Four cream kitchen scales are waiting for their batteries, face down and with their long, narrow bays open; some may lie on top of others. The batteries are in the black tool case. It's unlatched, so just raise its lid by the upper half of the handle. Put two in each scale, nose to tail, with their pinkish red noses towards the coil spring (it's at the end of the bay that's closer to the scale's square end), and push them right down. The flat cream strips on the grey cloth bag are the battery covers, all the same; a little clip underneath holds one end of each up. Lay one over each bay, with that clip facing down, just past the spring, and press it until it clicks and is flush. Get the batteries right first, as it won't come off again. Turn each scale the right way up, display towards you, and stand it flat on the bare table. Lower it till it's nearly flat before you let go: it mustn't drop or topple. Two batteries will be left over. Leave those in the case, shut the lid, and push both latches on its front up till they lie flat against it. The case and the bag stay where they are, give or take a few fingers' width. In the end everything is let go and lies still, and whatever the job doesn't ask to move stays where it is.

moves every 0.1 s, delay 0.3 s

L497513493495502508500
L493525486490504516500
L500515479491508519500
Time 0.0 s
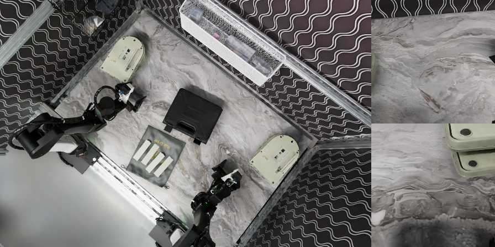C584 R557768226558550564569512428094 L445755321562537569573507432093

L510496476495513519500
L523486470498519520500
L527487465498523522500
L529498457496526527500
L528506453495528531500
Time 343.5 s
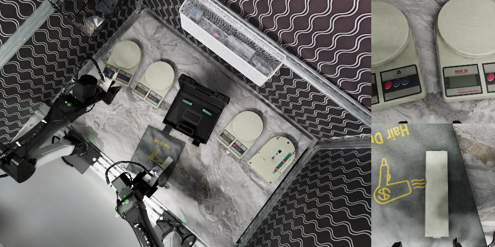C584 R467754220528587540575506434038 L424741322541572556579504438035

R506528505496496500500
R504527503496496500500
R502525502496497500500
R501523501496497501500
R503523498495497500500
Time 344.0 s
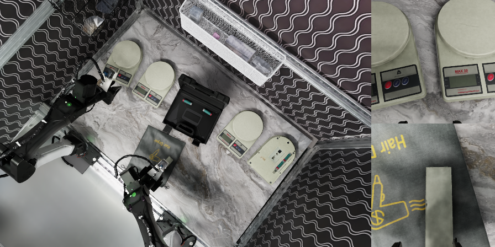C584 R470760224528587541575506434038 L424741322541572556579504438035

R505524495494497500500
R503521494494497499500
R501517494494497500500
R499513494495497500500
R499511494495498500500
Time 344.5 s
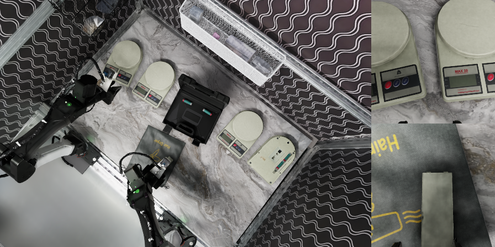C584 R473766225529587540575505434038 L424741322541572556579504438035

R499511494495498500500
R499511494495498500500
R500510494496498500500
R500507495497499500500
R500504497
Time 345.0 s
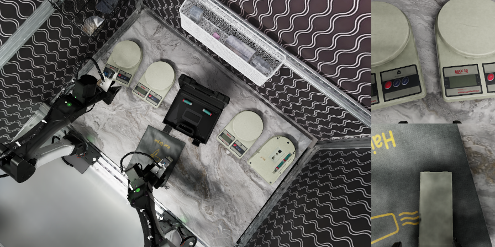C584 R473768225529588539576504435038 L424741322541572556579504438035

hold
hold
hold
hold
R500499501501500500495
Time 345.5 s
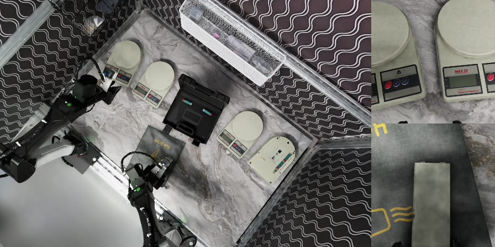C584 R473770224528589536577502436038 L424741322541572556579504438035

R500499501501500500495
R500499501501500500492
R500499500500500500492
R500499500500500500492
R500499500500500500492
R500499500500500500495
R500499500500500500495
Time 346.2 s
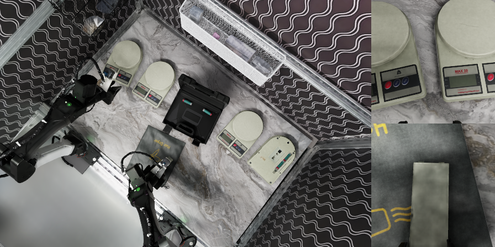C584 R473770224528589536577502436029 L424741322541572556579504438035

R506491490496499498506
R511483480493498496500
R511463492496496498500
R509446508501494501500
R524446519505494503500
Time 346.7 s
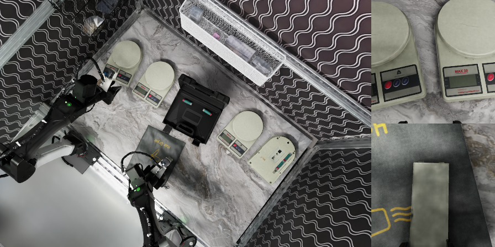C584 R473770224528589536577502436028 L424741322541572556579504438035

R541455520507493503500
R563475510504494500500
R570488506502493498500
R573497504501492497500
R572498507501491498500
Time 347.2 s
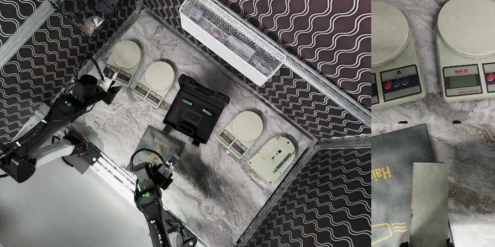C584 R485753227527588539577504437028 L424741322541572556579504438035

R572495510503490498500
R572493512505490498500
R572494512504490497500
R572495515504490497500
R574490518505491497500
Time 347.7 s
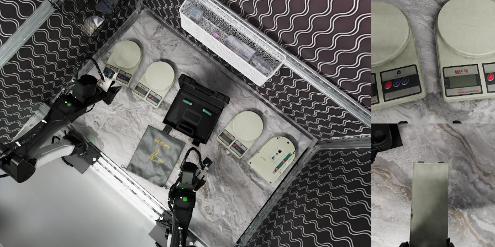C584 R519752225530588536575502433028 L424741322541572556579504438035

R576487519506492497500
R576488518506492497500
R576490516506493498500
R575492515505493498500
R574492513505494499500
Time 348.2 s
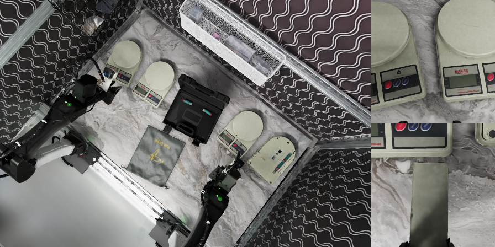C584 R551754224530589533574500433028 L424741322541572556579504438035

R573492512504494499500
R572494510503494500500
R573494511504495499500
R574495513505496498500
R561501512505496498500
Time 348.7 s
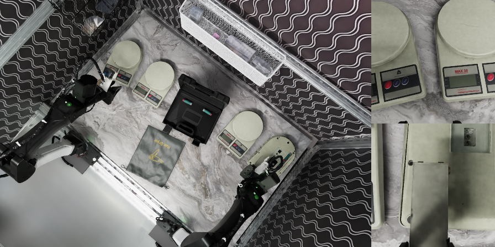C584 R584753227531588535574501433028 L424741322541572556579504438035

R550507511505497498500
R530514508503497500500
R520517508503497501500
R510510507503497501500
R506503507503497500500
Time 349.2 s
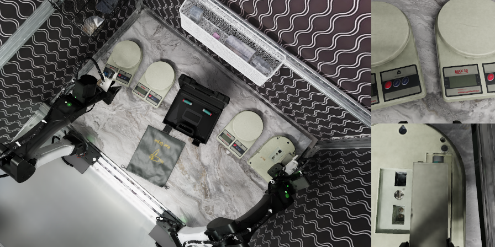C584 R610754229535586538574500433028 L424741322541572556579504438035

R504496507503497500500
R504494507504498499500
R503496507504498499500
R502499506504498500500
R502499506503499500500
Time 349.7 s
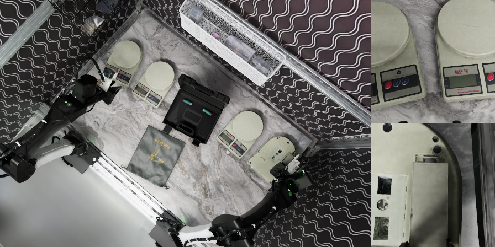C584 R614759229533587537575500434028 L424741322541572556579504438035

R503499504
R504499503
R503497502
R503497502
R502498501
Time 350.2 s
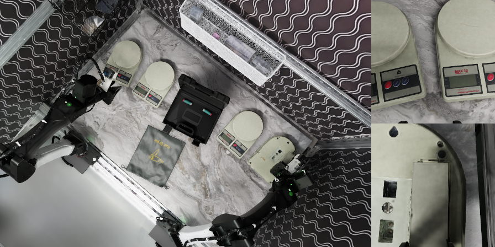C584 R615759231532586540576502435028 L424741322541572556579504438035

hold
hold
hold
hold
R503505501500502499500
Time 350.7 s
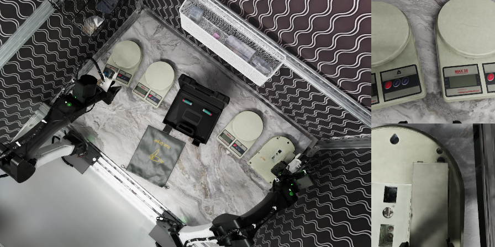C584 R615758231533585541576502435028 L424741322541572556579504438035

R506509503501505498500
R504514502500505499500
R499519499499504501500
R496519496498503503500
R495517496498503503500
R496512497498502502500
R496510497498502502500
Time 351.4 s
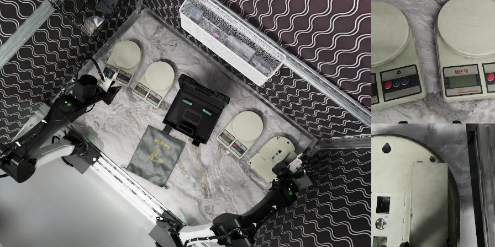C584 R618759232536583542574501433028 L424741322541572556579504438035

R496509496498502502500
R496509496498502502500
R496508497
R497505498
R499502500
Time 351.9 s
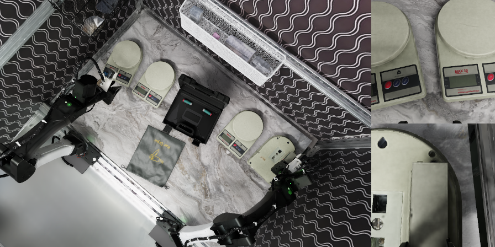C584 R617761232535584541573502432028 L424741322541572556579504438035

hold
hold
hold
R498499503500499500500
R497498505499498499500
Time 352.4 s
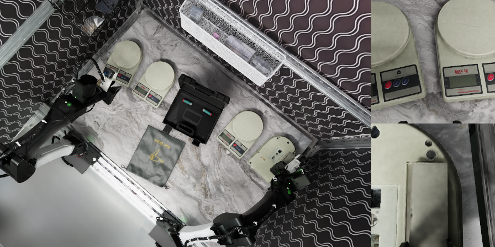C584 R617763231535585539572502431028 L424741322541572556579504438035

R497498505
R497498504
R498499503
R499498502
R499498501
R499498502
R499499501
R499499501
R499498501
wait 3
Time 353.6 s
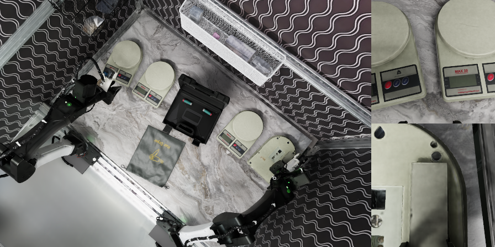C584 R616763231535585539573501431028 L424741322541572556579504438035

hold
R500499500501500500514
R500499500501500500512
R500499500501500500507
R500498500
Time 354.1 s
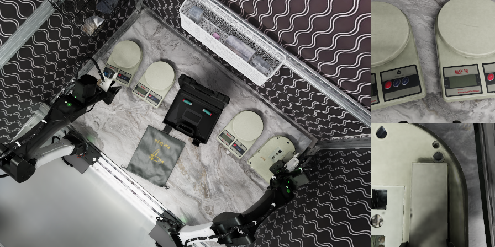C584 R616763232535585539573501432030 L424741322541572556579504438035

R501497500
R501497500
R501488501
R500480501
R501480500
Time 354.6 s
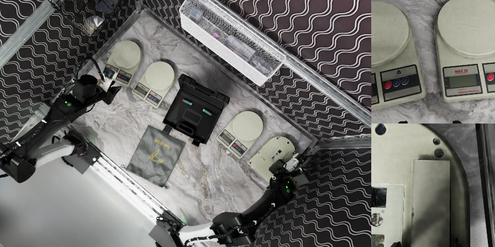C584 R616764231535586539573501432040 L424741322541572556579504438035

R501480501
R502482501
R501484501
R502484501
R502484501
R502486501
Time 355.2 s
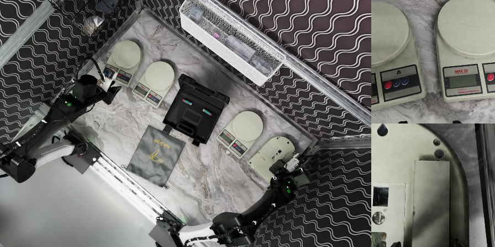C584 R615763231534586538573502432040 L424741322541572556579504438035

R501490500
R500492499
R501495500
R501497499
hold
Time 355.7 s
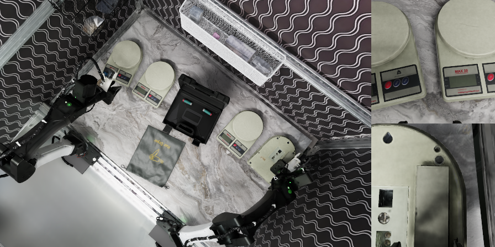C584 R616760232534585539573502432040 L424741322541572556579504438035

hold
hold
R501502502499500501500
R502503503499501502500
R507503506499501501495
R510509508499501501495
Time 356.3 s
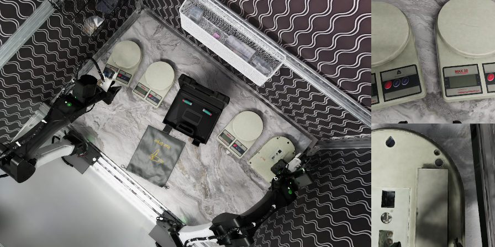C584 R616759232535585540573502432040 L424741322541572556579504438035

R508518506499501502492
R505528504498501504492
R500538501497501505492
R500540501497501505492
R499542501497501505492
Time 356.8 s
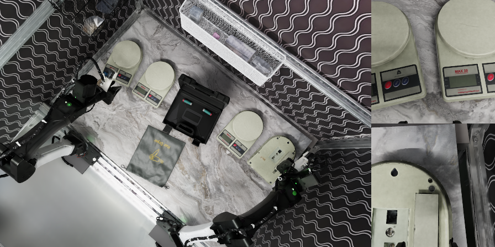C584 R620750234540581543573500432033 L424741322541572556579504438035

R499545501497501505492
R497551500497501506492
R495554499496501507492
R495549499496501506494
R497541500497501506495
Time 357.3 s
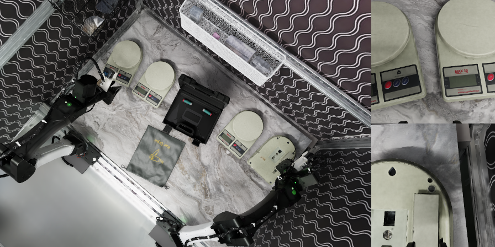C584 R620752235539582542573500432016 L424741322541572556579504438035

R498535500497501505495
R498533501498501504495
R499532501498501504500
R498532501498500504500
R497530500497500504500
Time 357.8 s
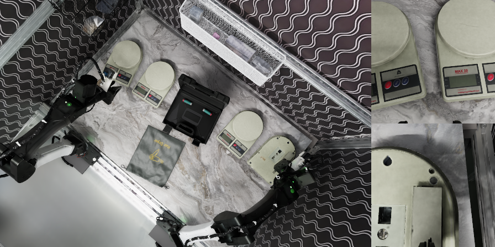C584 R619757234537583541573501432001 L424741322541572556579504438035

R496522499498500504506
R497510500
R497508500
R497506499
R497505499
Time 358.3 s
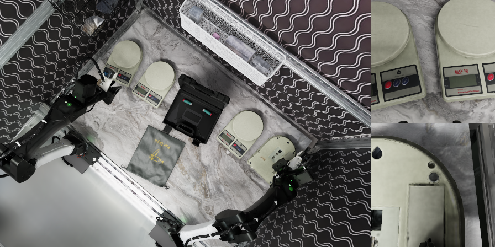C584 R620763234536584540573502432000 L424741322541572556579504438035

R497505499
R497505500
R497505499
R497505499
R497504499
R497505499
R497504499
R497504499
R497504499
R499495500500500499500
R501486501500499497500
R510466505501496487500
R518446508502492477500
R509436504497483466500
R500426499493474456500
R486425492487467449500
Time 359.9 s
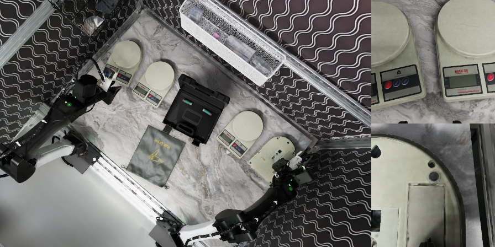C584 R620764234536584540574500432000 L424741322541572556579504438035

R483423489485462443500
R482425489484459439514
R482427489484457437508
R483432489485458438511
R482436489486459440505
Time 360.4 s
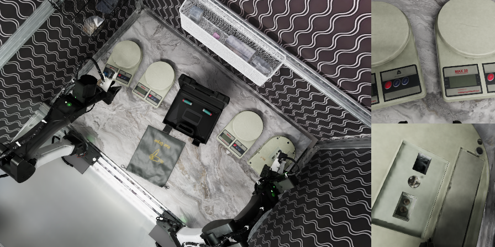C584 R607762229545579542588468466002 L424741322541572556579504438035

R487442489489464445515
R490446489491469449511
R498453490496477455514
R501460493499482461509
R508464499503488467508
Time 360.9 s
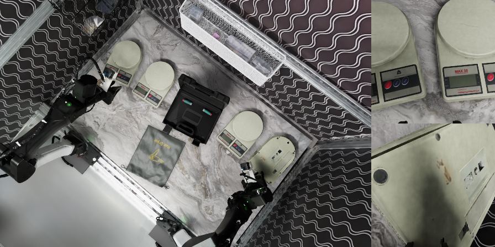C584 R588760222553566553567429522022 L424741322541572556579504438035

R513467502506492470500
R517474505508495475500
R518486505508497480500
R517489504507499485500
R516490503506500488500
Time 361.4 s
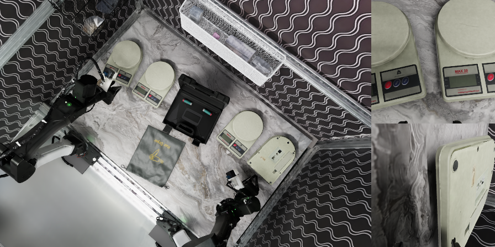C584 R582764218556556561543418537036 L424741322541572556579504438035

R511490500504500492500
R509490498502501495500
R507490496501501497500
R507491496501501497500
R507491496501501497500
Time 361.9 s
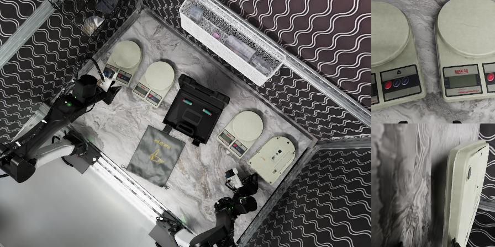C584 R583767220560547565533412534036 L424741322541572556579504438035

R507490496501501497500
R507491496500501497500
R507491497500501497500
R506491498500502497500
R506491498500502497500
R505491499501502498500
